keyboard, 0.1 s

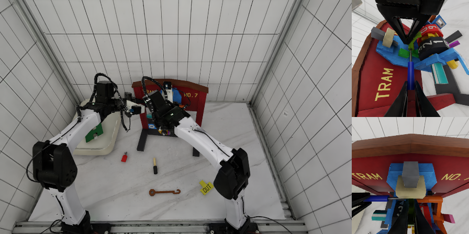R -32 587 569, 8 48 87, 100 1 -10, 7. L -139 608 592, 87 32 37, -7 83 -55, 13. Camera 880, 0 76 64, 100 0 0

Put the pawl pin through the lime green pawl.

R> d1 w1 x7 L> d2 x13
